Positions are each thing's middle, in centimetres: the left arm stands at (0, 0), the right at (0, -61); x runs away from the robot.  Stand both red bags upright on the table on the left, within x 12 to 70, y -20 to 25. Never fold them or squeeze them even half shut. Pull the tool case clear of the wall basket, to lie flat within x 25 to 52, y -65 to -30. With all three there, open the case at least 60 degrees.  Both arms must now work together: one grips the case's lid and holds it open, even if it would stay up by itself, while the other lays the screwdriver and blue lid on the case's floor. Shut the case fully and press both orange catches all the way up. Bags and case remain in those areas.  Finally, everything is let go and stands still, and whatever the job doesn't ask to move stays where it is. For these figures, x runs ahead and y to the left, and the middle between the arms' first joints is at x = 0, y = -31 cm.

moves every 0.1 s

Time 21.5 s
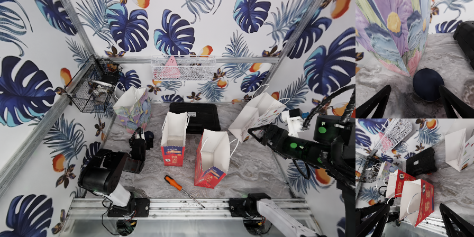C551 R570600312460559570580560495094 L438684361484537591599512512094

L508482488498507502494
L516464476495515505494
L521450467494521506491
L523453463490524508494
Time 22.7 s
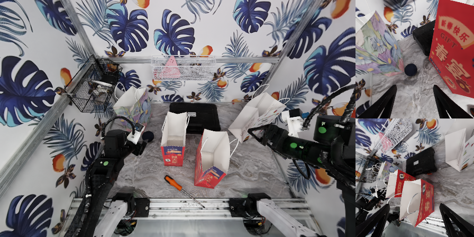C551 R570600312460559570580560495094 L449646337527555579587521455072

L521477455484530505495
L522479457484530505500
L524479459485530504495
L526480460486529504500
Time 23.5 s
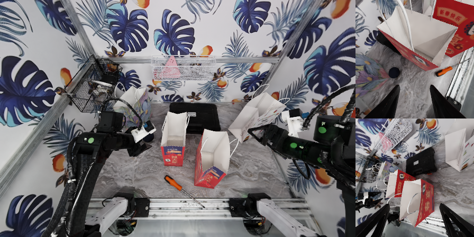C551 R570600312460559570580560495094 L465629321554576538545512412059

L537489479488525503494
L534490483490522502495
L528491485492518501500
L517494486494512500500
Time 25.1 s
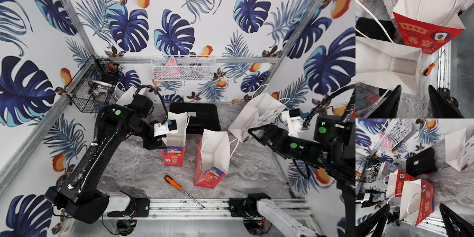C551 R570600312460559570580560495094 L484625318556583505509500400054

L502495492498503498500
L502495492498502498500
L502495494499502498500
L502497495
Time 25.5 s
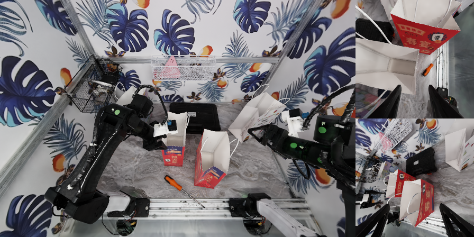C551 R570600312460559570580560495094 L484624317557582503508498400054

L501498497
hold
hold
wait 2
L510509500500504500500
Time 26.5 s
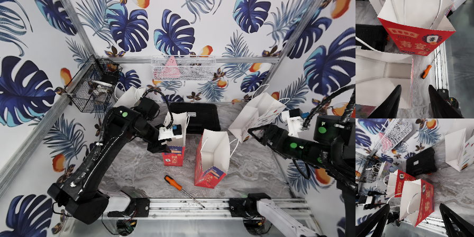C551 R570600312460559570580560495094 L489628314558582498499497400054

L512523506501502500500
L510517505
L507514506
L504512506
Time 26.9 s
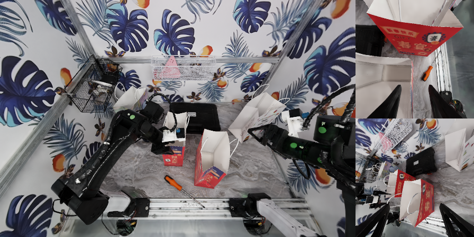C551 R570600312460559570580560495094 L492633315557582496496498400054

L502513505
L501512503
L501511502
L501510502
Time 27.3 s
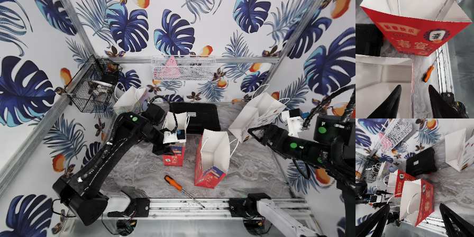C551 R570600312460559570580560495094 L493636315558582496496498400054

L501508502
L500506503
L500504503
L499503502500498501460
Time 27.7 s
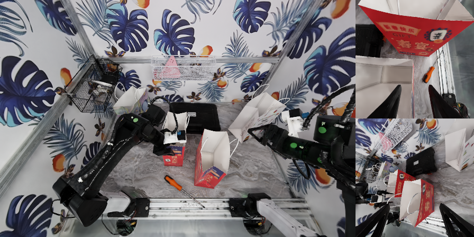C551 R570600312460559570580560495094 L493637315558581496496498400044

L499504501500498501460
L499504501500498501466
L499504501500498501485
L498503501
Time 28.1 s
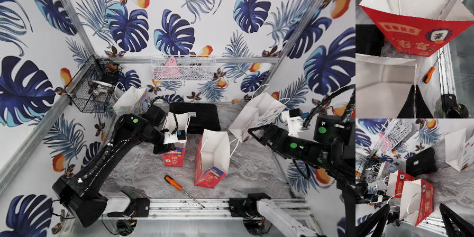C551 R570600312460559570580560495094 L493637316558581497497499400003

L498503501
L498503501
L498503500
L498503500
L498502500
L498502500
L498502500
L498502500
L498502500
L499502500
L499502500
L499502500
L499502500
hold
L498486499
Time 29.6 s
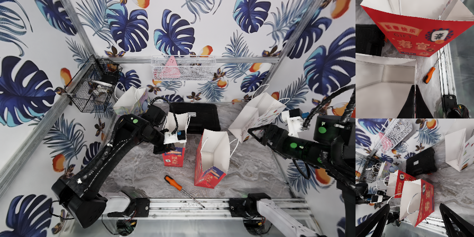C551 R570600312460559570580560495094 L493637316558581498497499400003

L496470499499498500498
L486464495500490500498
L477463490501483498498
L469471487501478497498
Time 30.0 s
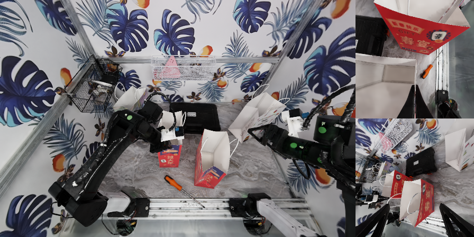C551 R570600312460559570580560495094 L490632315554584500506496400003

L467472487503475496498
L467479490504475496498
L467487493503474496498
L466492498502474496498
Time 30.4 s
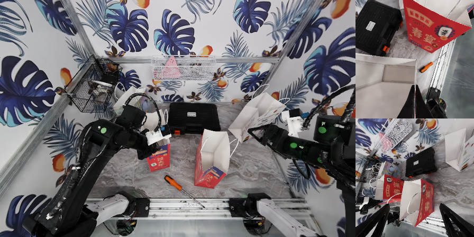C551 R570600312460559570580560495094 L476627311551584518536498407003

L466494502503475496498
L466495504504475496498
L466497504504476497498
L465498505505477497498
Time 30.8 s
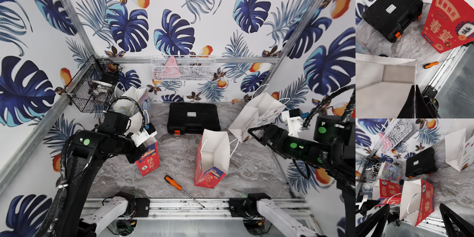C551 R570600312460559570580560495094 L462628311543585531562497422003

L465498507505477497498
L466499507506477497498
L468498508506478498498
L469498508507479498498
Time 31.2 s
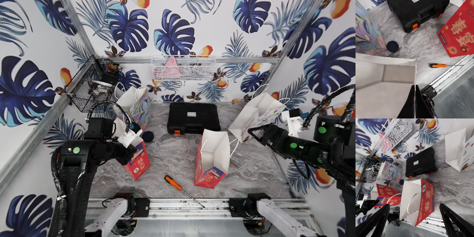C551 R570600312460559570580560495094 L450631311532585541582496443003

L469496509508479499498
L470496509508478499498
L471494510509478500498
L473492510509478501498
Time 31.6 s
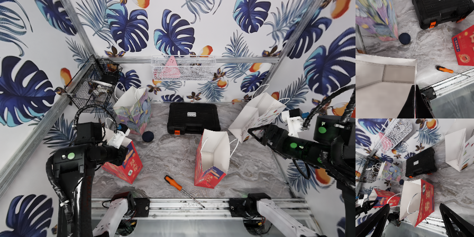C551 R570600312460559570580560495094 L439633311520586547594496467003

L473491510509477501498
L474490510509476502498
L473490509509475502498
L481490510510483502498
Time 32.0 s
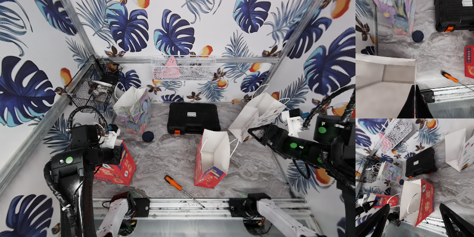C551 R570600312460559570580560495094 L431634311507586550600497492003

L484493510510486502498
L487496510509489502498
L487496510509489502498
L489494511510491502498
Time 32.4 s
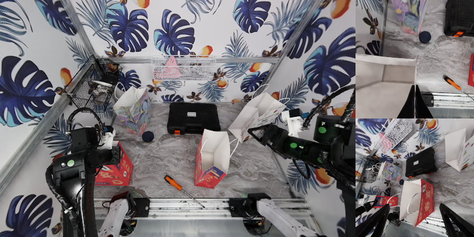C551 R570600312460559570580560495094 L429636311500586551600498503003

L492496510509494502498
L494498509508497501498
L496500509507499501498
L498500509506500501498
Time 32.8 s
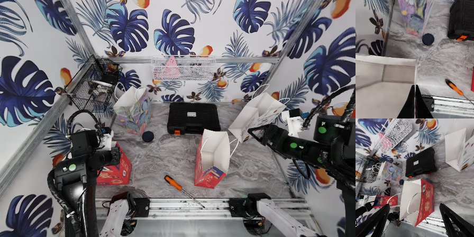C551 R570600312460559570580560495094 L427637311496584554600499509003

L499501509506501501498
L499500509505501500498
L499500509505502500498
L499499510504502500498
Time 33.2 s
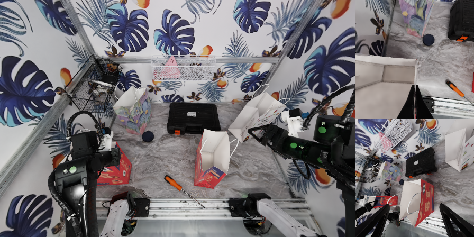C551 R570600312460559570580560495094 L427637310496583555600499510003

L499499509504502501498
L499499509504502501498
L499499509504502500498
L500499509504502500498
L500499509504502500498
L499500509503502501530
L499500509504502501530
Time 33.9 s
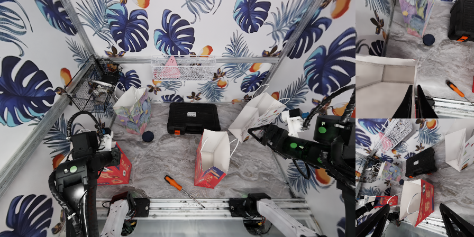C551 R570600312460559570580560495094 L426639311495584554599499510021

L500498509504502500520
L500491509506502501500
L501490507506502501500
L501491505505502501500
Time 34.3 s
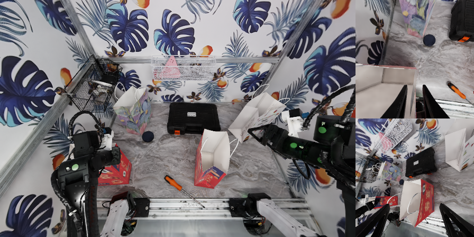C551 R570600312460559570580560495094 L426639312495583555600499510031

L502479498504502500500
L502467491
L505456484
L509459479498503499500
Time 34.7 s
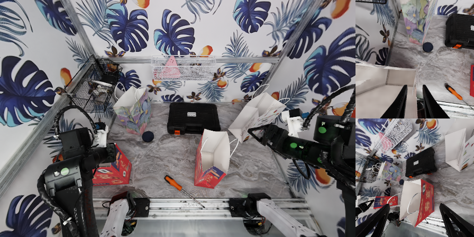C551 R570600312460559570580560495094 L426626312494578563600500509031

L525478477495509498500
L537494477494514498500
L540505479493515498500
L537505480495512499507
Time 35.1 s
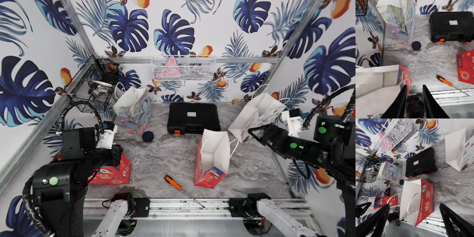C551 R570600312460559570580560495094 L437621308506578562600499491031

L533504483497509500507
L529503485498507500500
L526503487499505501500
L524504489499504501500
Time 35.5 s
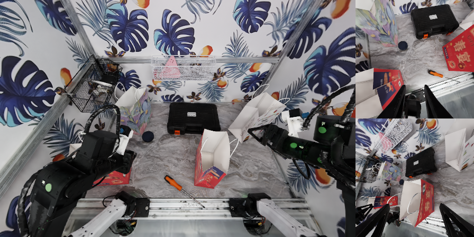C551 R570600312460559570580560495094 L451621304521578559595497470037

L520504491500503502500
L520505493500503502505
L522506495500505503505
L518506496500505503500
